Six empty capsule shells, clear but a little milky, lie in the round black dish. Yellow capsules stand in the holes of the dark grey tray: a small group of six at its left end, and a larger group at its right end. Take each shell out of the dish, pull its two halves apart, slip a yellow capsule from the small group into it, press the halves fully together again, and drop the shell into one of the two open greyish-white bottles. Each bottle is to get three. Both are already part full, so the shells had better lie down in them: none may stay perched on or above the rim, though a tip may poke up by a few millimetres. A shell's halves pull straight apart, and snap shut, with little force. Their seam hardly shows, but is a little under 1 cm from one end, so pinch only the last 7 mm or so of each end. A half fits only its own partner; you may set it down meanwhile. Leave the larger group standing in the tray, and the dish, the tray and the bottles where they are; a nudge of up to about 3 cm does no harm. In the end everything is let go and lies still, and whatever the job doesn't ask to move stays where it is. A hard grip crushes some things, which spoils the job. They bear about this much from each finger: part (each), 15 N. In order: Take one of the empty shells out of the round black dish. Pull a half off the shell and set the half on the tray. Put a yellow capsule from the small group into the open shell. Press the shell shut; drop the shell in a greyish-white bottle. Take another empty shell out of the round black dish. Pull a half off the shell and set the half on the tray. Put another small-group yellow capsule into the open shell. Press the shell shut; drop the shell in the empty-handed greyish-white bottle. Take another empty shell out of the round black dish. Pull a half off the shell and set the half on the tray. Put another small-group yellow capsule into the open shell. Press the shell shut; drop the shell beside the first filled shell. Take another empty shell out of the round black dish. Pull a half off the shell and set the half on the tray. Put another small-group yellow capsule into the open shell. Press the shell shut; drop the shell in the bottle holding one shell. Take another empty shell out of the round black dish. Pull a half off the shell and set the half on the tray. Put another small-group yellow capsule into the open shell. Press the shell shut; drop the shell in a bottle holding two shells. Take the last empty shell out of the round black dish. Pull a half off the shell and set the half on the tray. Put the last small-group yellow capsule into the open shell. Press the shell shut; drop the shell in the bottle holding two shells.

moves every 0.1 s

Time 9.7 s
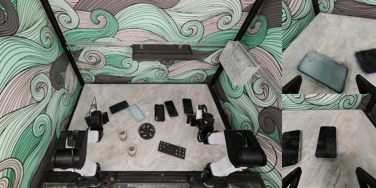C549 R592707380503547588600500497093 L424706378468550581594505534093

R495495493496502500460 L510498498496504498460
R490490486493503501460 L519497495492508497460
R483481478492505501460 L532492493490510496460
R481475473492506502468 L541486495490511496467
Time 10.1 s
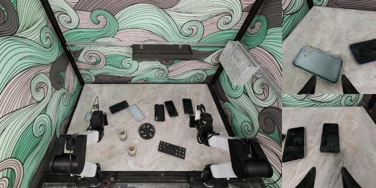C549 R589705376504551586600499496044 L428707376473556578596505529045

R485481475491507502478 L538487495491509496477
R488487472489508501493 L537493491490507497492
R488492469488509501500 L537496488488506497500
R487492468488509501500 L537495489489506497500
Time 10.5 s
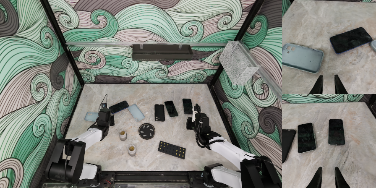C549 R581699368505558582600499495022 L442705374485565575599504516022

R488491468490509501500 L537491490490505498500
R489492467490510501500 L536492489491504498500
R489493467490510501500 L535492489491504499500
R489493466491511501500 L534493489491504500500
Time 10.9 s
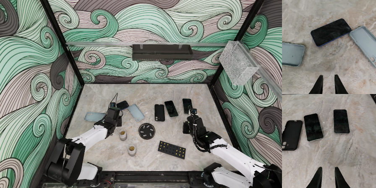C549 R572697357506566575600500492022 L458703371496573568600502504022

R489493466491511501500 L534495489490503501500
R491494467492511501500 L533497489490503501500
R491494467492512501500 L533500488489503502500
R491494466493512501500 L533500488489504502500
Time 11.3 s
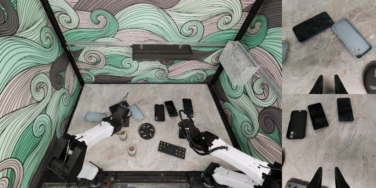C549 R564695347507573568599501489022 L471702368502579561600501496022

R492495468493512500500 L532500489489504502500
R493497467493512500500 L534500489489504502500
R493498467492513500500 L536500488488505502500
R493498468493512500500 L536501487489505502500
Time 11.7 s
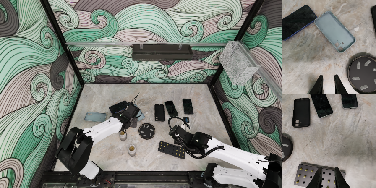C549 R557695336508579561599502484022 L484702365505585553599502488022

R492498468493512499500 L535502486488506502500
R494498470494512499500 L531504486488506503500
R495498473494511499500 L528504488488506503500
R502497482496510499500 L517503490491504502500
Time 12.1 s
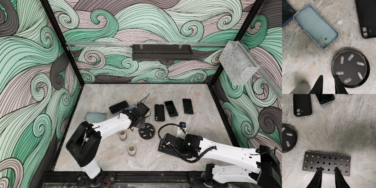C549 R551696328510583555598501480022 L494702363507589545598502481022

R503500484495509499500 L513504490491504502500
R502502484494507499500 L511505491491504503500
R499503484494506499500 L514505493490505503500
R500502486494505499500 L513505493491506503500
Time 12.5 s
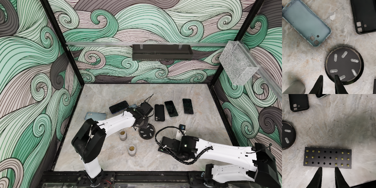C549 R549697324512585551596502473022 L500704362508592537597501476022

R502500490495504499500 L507503493493504503500
R505501493494504499500 L502505494493505503500
R505504495493504499500 L500507495492507504500
R506506496492505499500 L500509496490509504500
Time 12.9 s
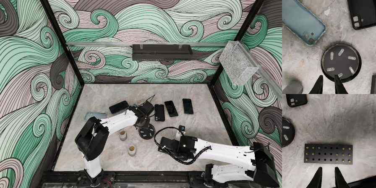C549 R548698322512588547596502471022 L502706360509595531596500471022

R506505497493504499500 L499507497491508504500
R505504497496503499500 L497506498494505503500
R504503497497502499500 L496505498496503503500
R505503497498501498500 L496503498497502502500
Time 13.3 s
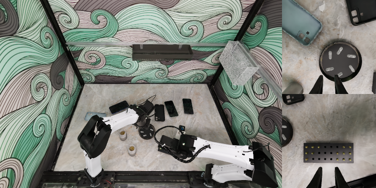C549 R548700322512589544595503469022 L502707360509596527594500467022

R506503497498501497500 L496503498497501502500
R507503497498501497500 L496503498498500502500
R508503497498501496500 L496503499498500503500
R508502497498501496500 L495503499498500503500
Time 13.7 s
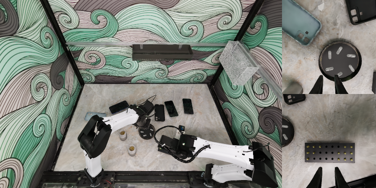C549 R548700322511589544595504469022 L502707360510596526594500466022

R509503497498501496500 L495502499498500502500
R509502497498501496500 L497500500
R508502497498501497500 L499498501
R506501498 L501498501
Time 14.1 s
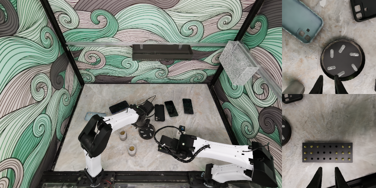C549 R549700322513590542595501469022 L501708360508597524594501466022

R504501499 L501498501
R502501499
hold
hold
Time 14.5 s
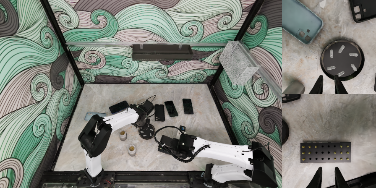C549 R550700322514590542595500468022 L501708360508597524594501466022

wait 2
L506506505
L511511510
L511511510
L509513507502499499500
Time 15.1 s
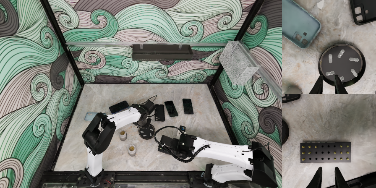C549 R550700322514590542595500468022 L503711362507597523594502466022

L506512505503499498500
L506513504503499498500
L503517502
L501517499
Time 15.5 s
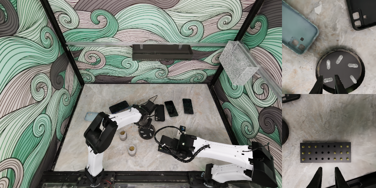C549 R550700322514590542595500468022 L505713364509596525594500466022

L500515498
L499514497501499499500
L499515497
L499514496
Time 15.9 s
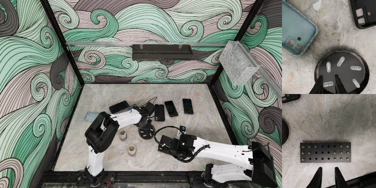C549 R550700322514590542595500468022 L505716363509596525594500466022

L500511498
L500511498502499499500
L499511497
L499509497
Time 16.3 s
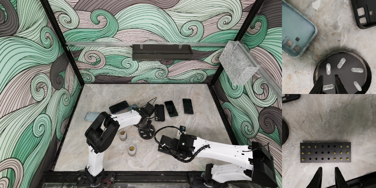C549 R550700322514590542595500468022 L505718363510596526594500466022

L500506498
L500506498
L499506497
L499506497
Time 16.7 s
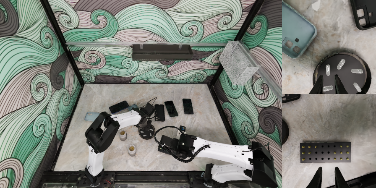C549 R550700322514590542595500468022 L505718364511596527594499466022

L498505497
L498503499
hold
hold
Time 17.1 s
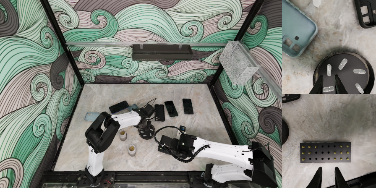C549 R550700322514590542595500468022 L504719363510596527595499467022

hold
hold
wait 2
L501503498499500501500
L502505498
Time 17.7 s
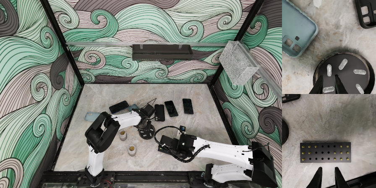C549 R550700322514590542595500468022 L504720363509596527595500467022

L501507498498500502500
L500508498497500502500
L499506499
L499504500
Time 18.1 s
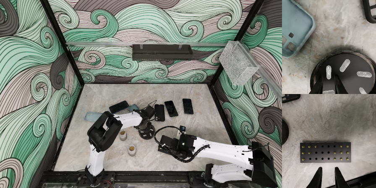C549 R550700322514590542595500468022 L504723362507597525594501467022

hold
hold
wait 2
L500500501499499500487
L500500501499499500487
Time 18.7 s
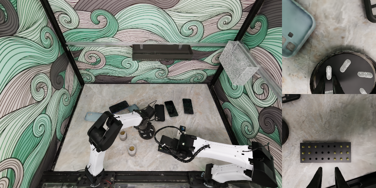C549 R550700322514590542595500468022 L504723362507597525594501467012

L501499500499500500494
L501498500
L501498500
hold
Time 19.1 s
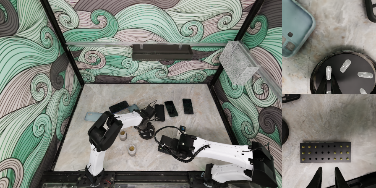C549 R550700322514590542595500468022 L504723362507597524595502467010

L502494501501500499500
L503490502502500498500
R494495507502493502500 L504486503503500497500
R488491514503485504500 L504482504504500496500
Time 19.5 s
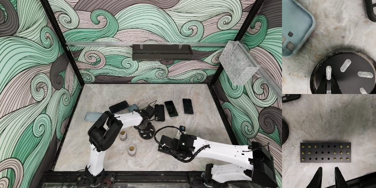C549 R550700322514590542595500469022 L504723362506597524595502467010

R482486520504479506500 L505474504510503494500
R478483524504475507500 L506467503516507492500
R474482525504472508500 L505463502522510490500
R471482525504470508500 L506463502525512489500
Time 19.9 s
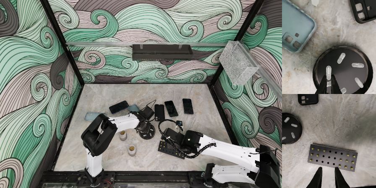C549 R546697328500590545599506489022 L504717360514593533593500463010

R468480526504469509500 L508464505526512489500
R466478526505469510500 L509464508527512488500
R464475527505468512500 L511462509528512487500
R461470528505468514500 L511461508528513486500
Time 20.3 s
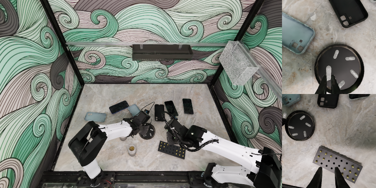C549 R542695335485590541599511513022 L503712359526584547588500453010

R459468530505468515500 L513459507528513485500
R458469529505467514500 L515458506528513484500
R458471528504467514500 L519458503528513482500
R458471527504467514500 L521458500527514481500
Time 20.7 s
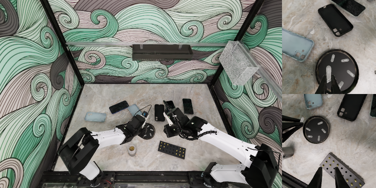C549 R536691342470589534592518534022 L504707358538572558583501445010

R458471528504468515500 L524459496527514480500
R459471526504468515500 L525458495527514479500
R466475519505475513500 L522461497522511482500
R468482513504476513500 L521460497522511481500
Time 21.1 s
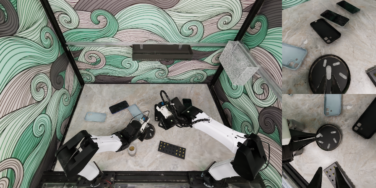C549 R528687349454586522578528556022 L508704355553556564576501435010

R470487509503477512500 L521460496521511481500
R472488511503479511500 L518466493520510482500
R476489509503480511500 L518471492518509484500
R480489506503481511500 L517474492516508486500
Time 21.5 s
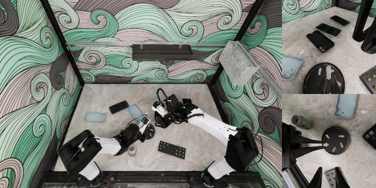C549 R523689351447584512567533567022 L511701353563542565572500430010

R483489504502482511500 L515475492515507487500
R484490503502483510500 L513474493514507487500
R485490503502487509500 L510478494513506487500
R486489503503491508500 L509482495512506488500
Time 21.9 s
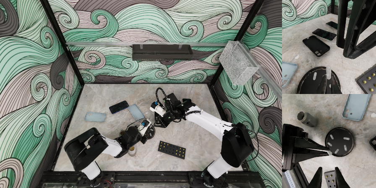C549 R521690351443582504557536573022 L514701351568535565569500428010

R487488503503494507500 L508483495512505489500
R488488504503495507500 L507479496511505490500
R489488504503496507500 L506475496510504491500
R489488505503496507500 L505474497509503492500
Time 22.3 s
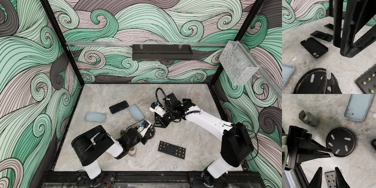C549 R521690351443582503556537574022 L515702351570530564568500426010

R489488505503496506500 L503478497508503493500
R489488505503496506500 L503480496507503494500
R490489505503497506500 L502481496507503494500
R493492504503498505500 L502483497506502495500
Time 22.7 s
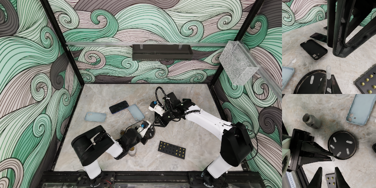C549 R519688351439580503553538576022 L515701350572528564566501425010

R496495503502499503500 L502484498506501495500
R498497502 L503486500505501496500
R500498501 L501489500503500497500
L500494501
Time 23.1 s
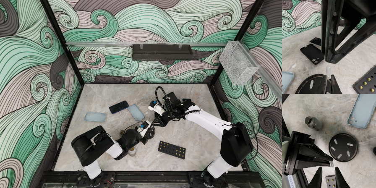C549 R518688352438578503551538577022 L516697350573522564566502425010

L500497501
L500501500
L499502500
L499503500
L499503501
L499503500
L499502500
L499502500
L500502500
L500502500
L501496501501500499500
L502490501503500497500
L502488502504501496500
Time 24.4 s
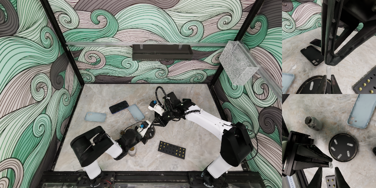C549 R518688352438578503551538577022 L516696350574521564565502424010

L502485502504500495500
L502485502504500495500
L502487502503500495500
L502489502503500496500
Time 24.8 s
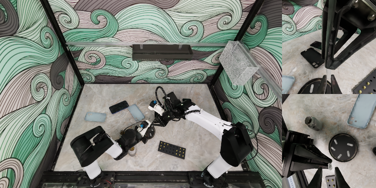C549 R518688352438578503551538577022 L516694350574518565566502424010

L501490502503500497500
L501492502502500497500
L501493502502500498500
L501493502502500498500
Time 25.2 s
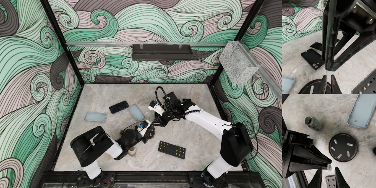C549 R518688352438578503551538577022 L516693350574517565566501424010

L501494502
L501495501
L501496501
L501497501
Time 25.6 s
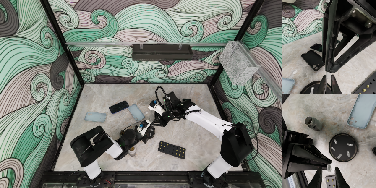C549 R518687352438578503551538577022 L516693350575515565566501424010

L501498501
L501498500
L501498500
L501498500
L501498500
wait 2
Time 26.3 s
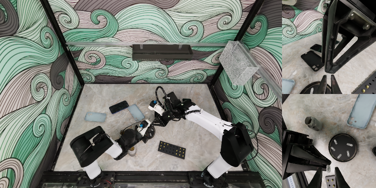C549 R518688352438578503552538577022 L516692350575515565565501424010

hold
hold
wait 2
R500501500500500500487
R500501500500500500487
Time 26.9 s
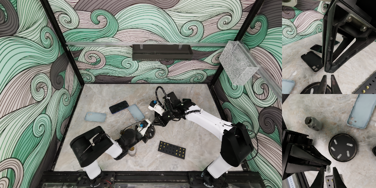C549 R518688352438578504552538577012 L517692350575514565565501424010

R500501500500500500493
hold
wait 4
R501496502 L499507500498500502500
R502491505 L499513499496500504500
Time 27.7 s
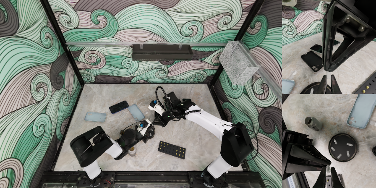C549 R518687352438578504552538577010 L517692350575514565565501424010

R504485506 L498517499495500505500
R505481507 L497523497494500507500
R505480508 L495526496493500508500
R506482505 L496522496495500506500
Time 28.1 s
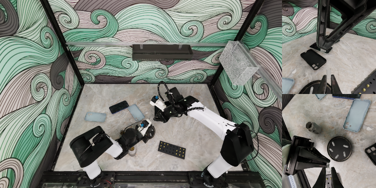C549 R520680356437578507553536577010 L517694351574518564565501424010

R516492498498505498500 L496516497496500504500
R525499493498512496500 L497513497497500503500
R529509484499519494500 L497513497497500503500
R529515480500523494500 L497512497498500503500
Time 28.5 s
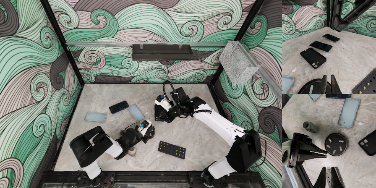C549 R527678353441579515563534570010 L517694351574519564565501424010

R525521480500525494500 L497512497498500502500
R521523483501526494500 L497511498498500502500
R518524485501526494500 L498508498
R518523485501527493500
